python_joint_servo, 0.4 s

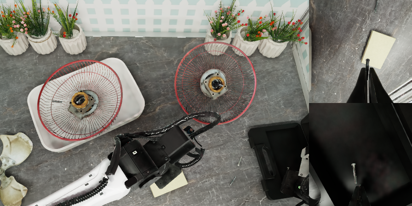R joints -33 72 28 -23 -5 -12, 215 -428 27, 37 -14 -92, -34 -94 1, 2. L joints -58 105 90 -54 -5 -1, 248 -42 147, 26 -23 -94, -79 -61 -7, 3. Camera 72 1 867, 43 -3 -90, -2 -100 2
right.servo_j([-0.581, 1.259, 0.489, -0.400, -0.084, -0.214])
right.gripper.move(0.002)
left.servo_j([-1.005, 1.831, 1.566, -0.936, -0.081, -0.022])
left.gripper.move(0.003)

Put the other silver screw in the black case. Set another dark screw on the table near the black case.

right.servo_j([-0.581, 1.273, 0.492, -0.368, -0.100, -0.234])
right.gripper.move(0.018)
left.servo_j([-1.126, 2.005, 1.715, -0.857, -0.187, -0.231])
left.gripper.move(0.000)
